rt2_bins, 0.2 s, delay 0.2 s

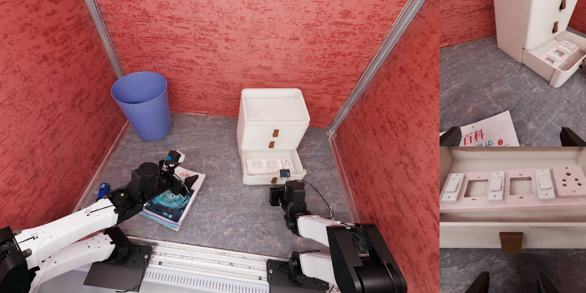R 304 -254 49, 79 11 -60, 14 -99 -1, 41. L 266 113 184, 75 -54 -38, -57 -82 5, 87. Camera -114 -32 821, 62 4 -78, 10 -99 2

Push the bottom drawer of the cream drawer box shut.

0 128 128 127 128 128 128 138 128 128 128 128 128 128 2
